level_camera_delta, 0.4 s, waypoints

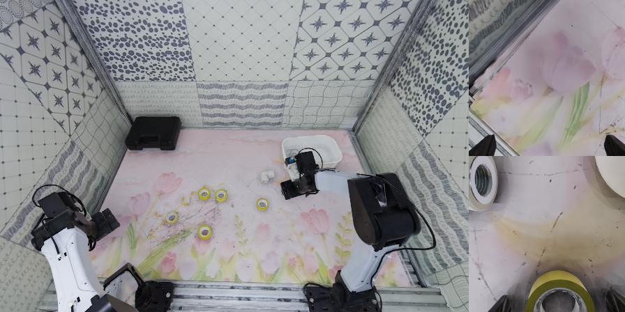R 214 790 467, -13 91 39, 95 0 31, 73. L -446 673 251, -27 91 31, 75 0 66, 93. Camera 805, -2 77 63, 100 3 0

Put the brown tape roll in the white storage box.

R501495498500499500499 L500500500500500500500
